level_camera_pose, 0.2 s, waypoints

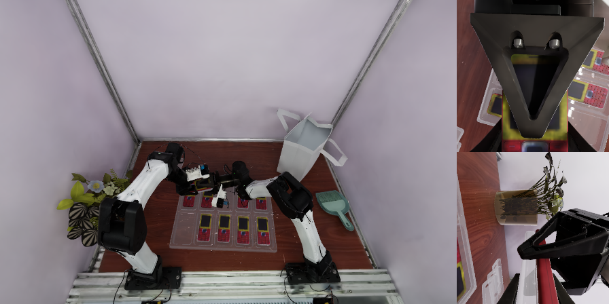R -102 747 439, -97 1 -23, -2 -100 2, 25. L -124 749 434, 47 88 9, 23 -3 -97, 51. Camera 903, 2 76 65, 100 -3 0
R475687360403501477498400502025 L469687358547588509523497403051

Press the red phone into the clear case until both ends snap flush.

R475688360403502477498400504023 L469687358548588509523497403066
